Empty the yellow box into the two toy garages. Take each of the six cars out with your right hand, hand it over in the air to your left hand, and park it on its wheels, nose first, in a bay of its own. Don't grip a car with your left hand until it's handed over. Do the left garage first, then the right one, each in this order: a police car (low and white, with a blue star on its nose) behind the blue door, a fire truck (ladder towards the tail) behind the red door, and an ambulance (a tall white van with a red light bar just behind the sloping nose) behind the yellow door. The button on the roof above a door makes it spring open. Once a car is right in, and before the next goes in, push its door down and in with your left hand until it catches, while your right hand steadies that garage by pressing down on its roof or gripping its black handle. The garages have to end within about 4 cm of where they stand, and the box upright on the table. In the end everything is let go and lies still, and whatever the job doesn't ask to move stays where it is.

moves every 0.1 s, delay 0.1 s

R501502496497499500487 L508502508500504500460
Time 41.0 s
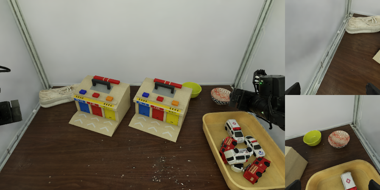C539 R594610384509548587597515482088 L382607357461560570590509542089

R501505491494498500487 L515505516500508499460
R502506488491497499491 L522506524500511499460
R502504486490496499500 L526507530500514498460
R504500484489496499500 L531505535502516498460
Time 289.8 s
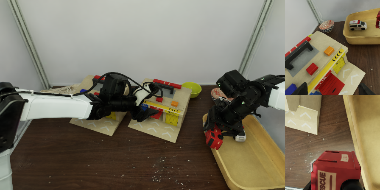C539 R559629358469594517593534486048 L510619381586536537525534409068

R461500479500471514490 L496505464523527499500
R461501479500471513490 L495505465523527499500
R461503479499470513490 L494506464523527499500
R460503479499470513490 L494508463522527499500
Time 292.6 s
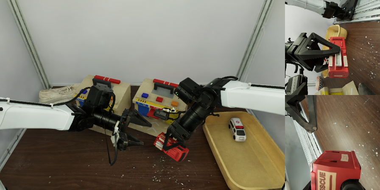C539 R520629342442576470543559568048 L501621346593530478464589471068

R497494492496498503490 L498512495496501502500
R498497495498499502490 L500508499
R499498498 L500506501
L501505501
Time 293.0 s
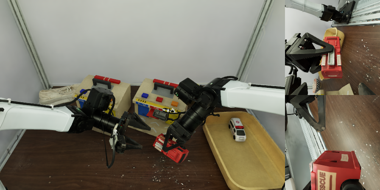C539 R519628340441573466539563567048 L501623345592530475463587469068

L501503501
hold
hold
hold
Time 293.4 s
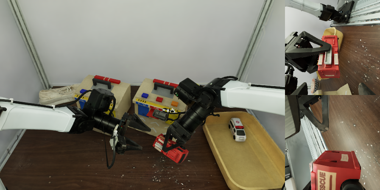C539 R519628340441573465539563567048 L501624345592531475462587468068

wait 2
L511500499497501501500
L519500498495502502500
L521500498495502502500
L523494497497502500500
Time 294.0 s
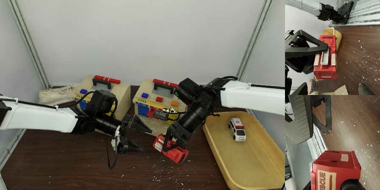C539 R519628340441573465539563567048 L503627344591531473460585465068

L520490498
L519491499
L517491501
L516490502502499498500
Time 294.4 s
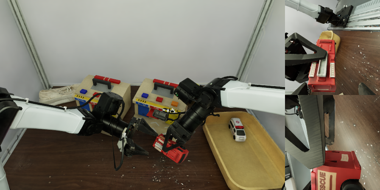C539 R519628340441573465540563566048 L507628342590531470459583462068

L517490502503499498500
L517491501503500499500
L517492501503499499500
L516493502503499499500
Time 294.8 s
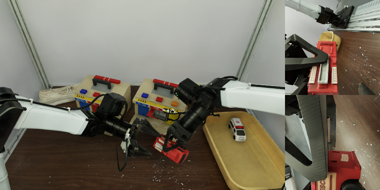C539 R519628340441573466539563567048 L510628341590531469458583462068

L513492503503499498500
L510492504503499498500
L509491504503499498500
L508491503503499499500
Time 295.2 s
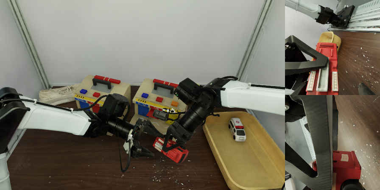C539 R519628340441573466539563567048 L511629341590531469459583462068

L508490503503499499500
L508490503503499499500
L506492503
L503496502
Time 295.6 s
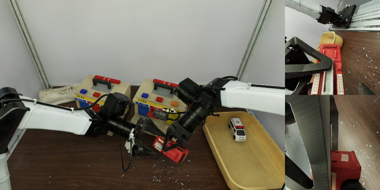C539 R519628340441573466539563567048 L513626342591530470460584464068

hold
hold
hold
hold
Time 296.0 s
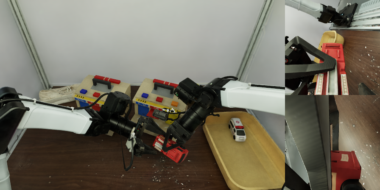C539 R519628340441573466539563567048 L513626342591531471460584464068

L500499500500500499460
L500499500500500499460
L500499500500500499460
L499501499499500500460
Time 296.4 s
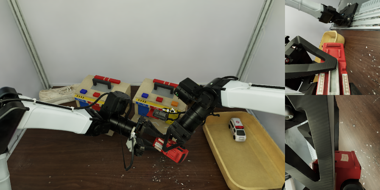C539 R519628340441573466539563567048 L513626342591531471460585464041

L499501499499500500460
L499501499499500500460
hold
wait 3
R500501499499500500522
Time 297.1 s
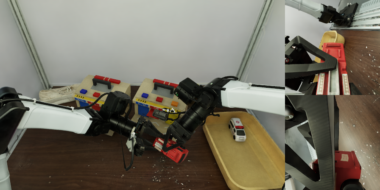C539 R519628340441573466539563567048 L513626342591531471460584464041

R500501499499500500522
R500501499499500500521
hold
hold
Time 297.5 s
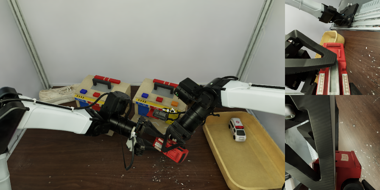C539 R519628340441573466539563567068 L513626342591531471460584462041

hold
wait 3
R509491504
R517481508
R524471511
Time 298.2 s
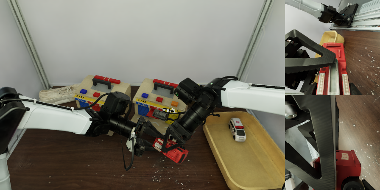C539 R520627340441573466540563567068 L513626342591531471460584463041

R528462516
R521467516504498502500 L499501502498497499490
R515477515505497501500 L499503503495493498490
R510485516506497501500 L498504505492489497490
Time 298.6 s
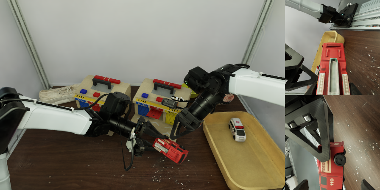C539 R527618346440573468541562567068 L513628342591530471461584462041

R507488520508497501500 L499501509490485497490
R506491526509498501500 L502496512490482495490
R506494530509499500500 L503493514490480494490
R507496535511500499500 L503492515489478493490
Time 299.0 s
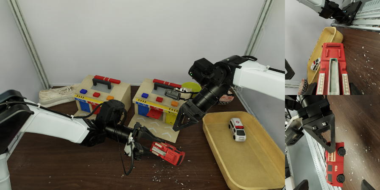C539 R528613352437573473538559571068 L511632342594527480466580450041

R508496539512500499500 L503492516487476492490
R509496543514500498500 L502491518486474491490
R509496545515500498500 L502492520485472491490
R509499546515500498500 L501493521485471491490
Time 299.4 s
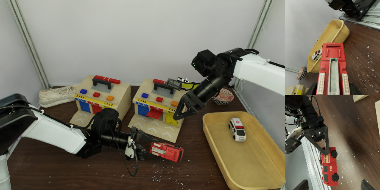C539 R529610362435574482538552577068 L510634343597522495480574435041

R510500546515500498500 L501494522485471490490
R510502547516500498500 L499496523484471490490
R509502549517501498500 L498498524484470490490
R508503550517501499500 L497497524484470490490
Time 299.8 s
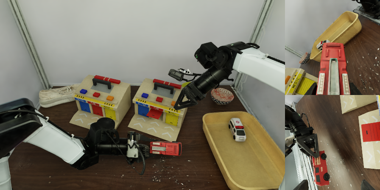C539 R531609372434575490538545581068 L510636345598518512497566425041

R507503552518501499500 L497496524484470490490
R508505553519501499500 L496496523484470489490
R508506554519501499500 L495497524484469489490
R508507554519501499500 L493499523484469489490
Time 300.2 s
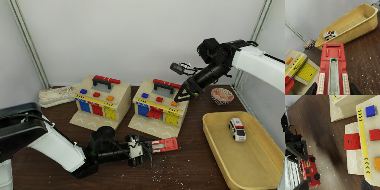C539 R532609383433574500539536585068 L510638347594517530517554418041

R508507555520501499500 L492499523484469490490
R508508555520501499500 L491499523484469489490
R508509555520501500500 L490500523484469489490
R507509556520502500500 L490502523484469490490
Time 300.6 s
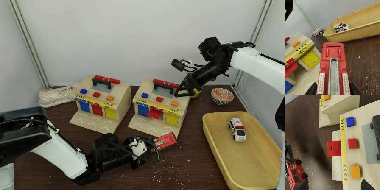C539 R534611394432573509539525588068 L510639350585518549538542418041

R507509557520502500500 L490502523484469490490
R508509557520502500500 L492501523484469490490
R508509557521502499500 L494499523484468489490
R507505545517502499500 L494499523484468489490
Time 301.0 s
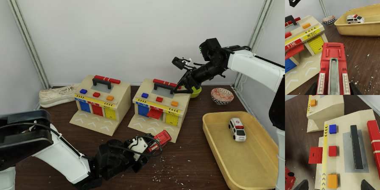C539 R535615406430569519540515590068 L507643353573523564558528424041

R505501533514501498500 L493501522484468490490
R503497522510501498500 L491503521484469491490
R503496518509501498500 L490505519484469491490
R503498516507501498500 L490508527486470492490
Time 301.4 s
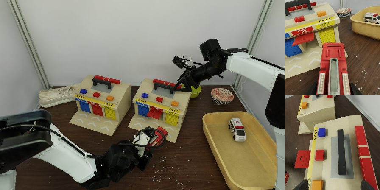C539 R536616412430567524540509591068 L507644357559529576576513436041

R504500515506501498500 L490509533488473493490
R504501513505501498500 L491508532491478495490
R504502510503501498500 L490505533495483496490
R503502505 L489500533498487497490
